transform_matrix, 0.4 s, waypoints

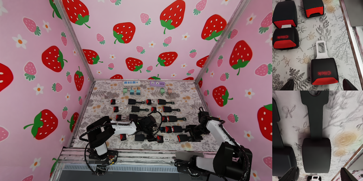R 185 -287 62, -8 28 -96, -97 -23 1, 64. L 164 -68 60, 0 -71 -71, -100 0 1, 70. Camera -108 49 903, 62 9 -78, 13 -99 -1
right matrix: 0.215 -0.974 -0.077 0.185 -0.932 -0.228 0.283 -0.287 -0.293 0.010 -0.956 0.062; gripper: 0.064
left matrix: 0.006 -1.000 -0.002 0.164 -0.706 -0.003 -0.708 -0.068 0.708 0.006 -0.706 0.060; gripper: 0.070

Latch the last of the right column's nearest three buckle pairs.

right matrix: 0.216 -0.973 -0.077 0.188 -0.932 -0.229 0.281 -0.289 -0.291 0.011 -0.957 0.049
left matrix: 0.035 -0.999 0.034 0.155 -0.707 -0.049 -0.706 -0.083 0.706 0.000 -0.708 0.056; gripper: 0.069
